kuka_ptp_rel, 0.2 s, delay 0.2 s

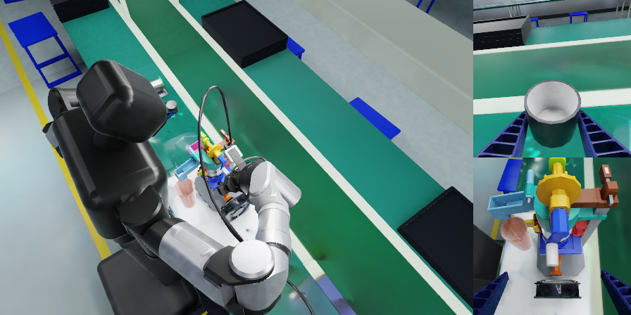R joints -102 -94 98 -123 38 -45 21, 287 -110 338, -6 71 -70, 100 8 0, 102. L joints 25 25 14 -81 -20 -31 48, 313 461 108, 98 1 -19, 0 -100 -9, 53. Camera 26 -536 1228, 29 45 -84, 83 -55 0

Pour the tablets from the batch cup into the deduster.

R: GRIP(102.4)
L: PTP_REL {A1 -1.83, A2 -1.35, A3 1.37, A4 2.58, A5 0.78, A6 1.29, A7 0.10}
L: GRIP(37.2)
